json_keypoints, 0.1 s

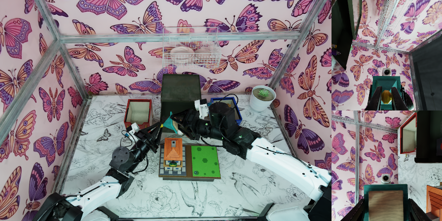R 304 33 318, 47 82 -32, 0 -36 -93, 60. L 302 99 294, 75 -62 23, -1 34 94, 13. Camera -123 71 906, 64 0 -77, -1 -100 -1
{"right": {"points": [247.9, -65.8, 356.4, 304.2, 47.5, 356.0, 304.3, 18.7, 280.9]}, "left": {"points": [211.6, 173.1, 267.0, 301.9, 104.7, 309.9, 302.1, 93.5, 278.9]}}

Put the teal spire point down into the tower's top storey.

{"right": {"points": [247.7, -65.8, 356.1, 304.0, 46.5, 352.9, 304.1, 19.9, 283.6]}, "left": {"points": [211.6, 173.1, 267.0, 301.8, 109.3, 322.5, 302.2, 88.9, 266.3]}}
